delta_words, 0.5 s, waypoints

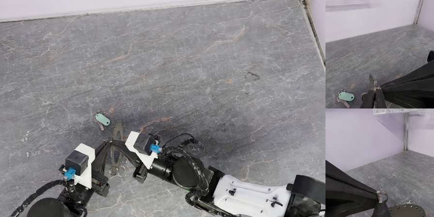R -107 573 111, -92 1 39, 39 12 91, 2. L -133 565 102, 40 22 89, 91 1 -41, 2. Camera 741, 0 94 33, 100 0 0

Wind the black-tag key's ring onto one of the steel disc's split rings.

R right 1 down 1 away 1 cw 1 close 2 L close 2
